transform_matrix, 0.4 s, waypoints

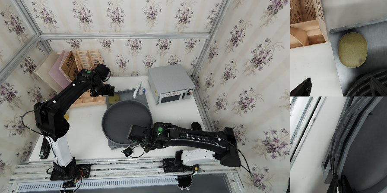R 104 -87 160, 35 22 -91, 77 48 41, 5. L 396 130 185, 32 -3 -95, -4 -100 2, 86. Camera -151 -71 844, 62 -6 -78, -7 -100 2
right matrix: -0.530 0.771 0.352 0.104 0.848 0.483 0.220 -0.087 0.000 0.415 -0.910 0.160; gripper: 0.005
left matrix: 0.947 -0.044 0.317 0.396 -0.037 -0.999 -0.029 0.130 0.318 0.016 -0.948 0.185; gripper: 0.086

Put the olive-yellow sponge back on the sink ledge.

right matrix: -0.530 0.772 0.352 0.104 0.848 0.482 0.220 -0.087 0.000 0.415 -0.910 0.160; gripper: 0.000
left matrix: 0.942 -0.064 0.329 0.392 -0.061 -0.998 -0.019 0.147 0.329 -0.002 -0.944 0.182; gripper: 0.087
